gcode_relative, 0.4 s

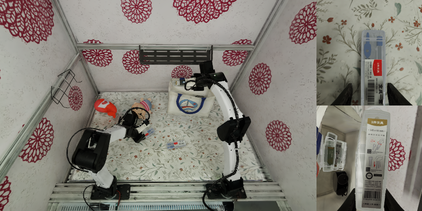R 557 -164 282, 66 24 -71, 72 3 69, 38. L 325 164 30, 31 -39 -87, -78 -63 0, 51. Camera -128 59 886, 64 -1 -77, -1 -100 0

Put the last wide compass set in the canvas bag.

T1 G91 G1 X18.4 Y-10.6 Z-40.5 A3.3 B3.7 C0.1 S0.0
T2 G91 G1 X-0.2 Y-0.1 Z0.1 A0.0 B0.0 C0.0 S50.0
